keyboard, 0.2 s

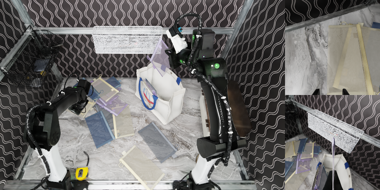R 108 407 566, -50 34 79, 80 -15 58, 2. L -390 800 541, -44 86 24, 40 -5 91, 40. Camera 885, 0 78 63, 100 0 0

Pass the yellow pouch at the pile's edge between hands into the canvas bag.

R> f2 w1 x2 L> a2 f2
